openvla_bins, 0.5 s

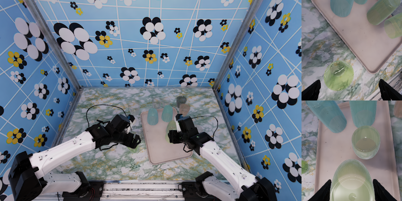R 136 196 811, -27 12 95, 96 -1 28, 62. L -99 207 770, 44 31 84, 85 17 -51, 91. Camera 876, -1 -63 -77

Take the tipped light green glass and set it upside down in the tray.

135 145 143 129 139 116 60 128 138 127 134 114 149 255
